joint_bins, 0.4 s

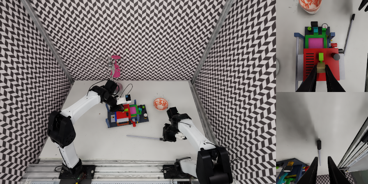R joints 10 72 44 -60 -16 107, 179 -225 66, -3 27 -96, -99 11 6, 26. L joints -28 107 93 -57 23 49, 346 51 146, 7 -48 -87, -99 -17 1, 20. Camera -107 -60 880, 63 0 -77, 0 -100 -1

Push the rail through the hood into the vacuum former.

129 128 120 137 131 132 77 128 128 128 128 128 128 21
